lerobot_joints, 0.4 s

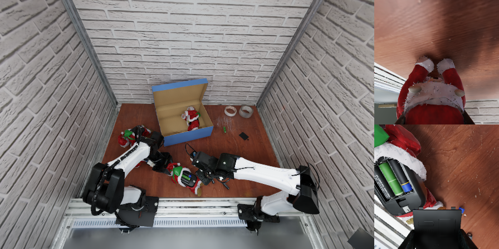R joints 70 87 69 -56 9 21, 136 -11 139, 23 19 -95, 73 -68 4, 47. L joints -15 74 43 -58 35 -91, 163 161 91, -13 -56 -82, 97 -24 1, 46. Camera -135 83 886, 61 1 -79, 7 -100 4
{"right_j1.pos": 70.3, "right_j2.pos": 86.5, "right_j3.pos": 68.7, "right_j4.pos": -56.1, "right_j5.pos": 8.8, "right_j6.pos": 20.9, "right_grip.pos": 50, "left_j1.pos": -14.6, "left_j2.pos": 74.4, "left_j3.pos": 43.4, "left_j4.pos": -57.7, "left_j5.pos": 34.6, "left_j6.pos": -91.3, "left_grip.pos": 50}

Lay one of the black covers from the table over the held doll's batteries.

{"right_j1.pos": 74.0, "right_j2.pos": 94.5, "right_j3.pos": 77.6, "right_j4.pos": -55.5, "right_j5.pos": 7.2, "right_j6.pos": 7.9, "right_grip.pos": 46, "left_j1.pos": -14.7, "left_j2.pos": 74.4, "left_j3.pos": 43.4, "left_j4.pos": -57.7, "left_j5.pos": 34.6, "left_j6.pos": -91.3, "left_grip.pos": 46}
